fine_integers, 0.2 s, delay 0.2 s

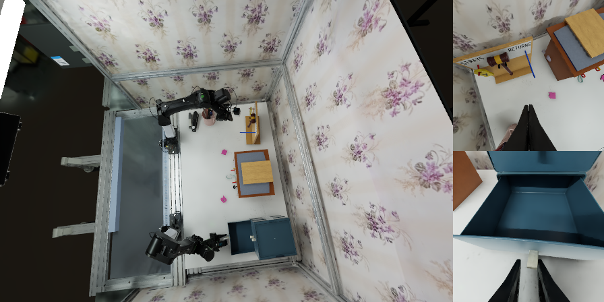R 316 -383 34, 83 11 -55, 12 -99 -3, 22. L 425 303 288, 56 -25 -79, -40 -92 1, 0. Camera 352 -168 1279, 3 27 -96, 99 -11 0
31581,-38252,3427,-26911,-1307,-14442,2179,42512,30288,28755,27904,-5833,9479,0

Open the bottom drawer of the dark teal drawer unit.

32104,-39501,4075,-27204,-1009,-15090,3578,42502,30285,28748,27893,-5835,9476,0
